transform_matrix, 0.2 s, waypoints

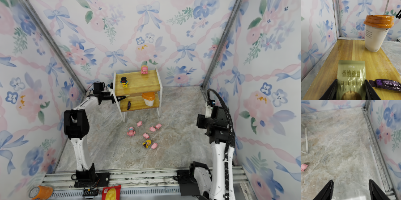R 249 -365 260, 69 -13 -71, -18 -98 0, 55. L 507 129 198, 14 -98 -15, -99 -15 1, 42. Camera -100 -71 892, 62 1 -78, -3 -100 -3
right matrix: 0.700 -0.176 0.692 0.249 -0.124 -0.984 -0.125 -0.365 0.703 0.002 -0.711 0.260; gripper: 0.055
left matrix: 0.034 -0.989 0.142 0.507 -0.144 -0.145 -0.979 0.129 0.989 0.013 -0.147 0.198; gripper: 0.042

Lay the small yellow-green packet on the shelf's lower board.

right matrix: 0.697 -0.177 0.695 0.249 -0.124 -0.984 -0.127 -0.365 0.706 0.002 -0.708 0.259
left matrix: 0.030 -0.984 0.178 0.513 -0.165 -0.180 -0.970 0.131 0.986 0.000 -0.168 0.190
